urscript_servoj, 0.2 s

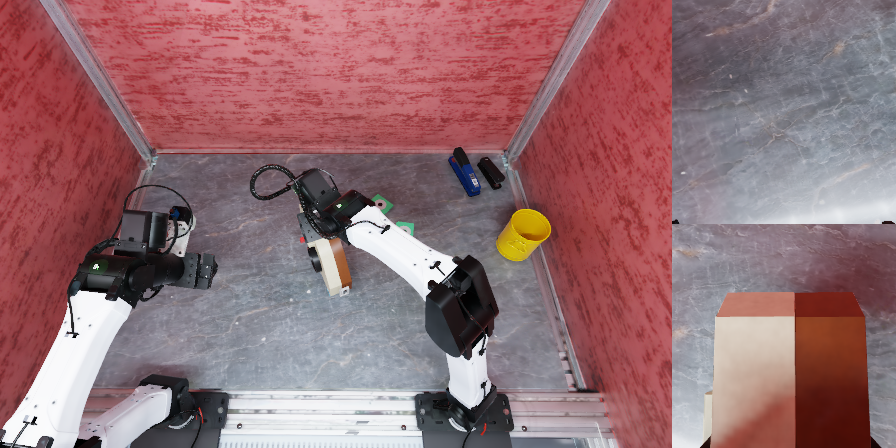R joints 42 113 100 -47 10 18, 385 7 164, 48 19 -86, 37 -93 0, 56. L joints -6 62 62 -61 3 0, 254 265 208, 47 -10 -87, -15 -99 4, 89. Camera -83 -38 924, 52 1 -85, 1 -100 -1
servoj([0.7416, 1.9661, 1.7428, -0.8205, 0.1680, 0.3224]) # right
rq_move(106) # right
servoj([-0.1125, 1.0739, 1.0793, -1.0617, 0.0557, 0.0041]) # left
rq_move(16) # left

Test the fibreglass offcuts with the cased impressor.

servoj([0.7511, 1.9277, 1.7026, -0.7896, 0.1698, 0.3228]) # right
rq_move(216) # right
servoj([-0.1046, 1.0494, 1.0954, -1.1065, 0.0282, 0.0299]) # left
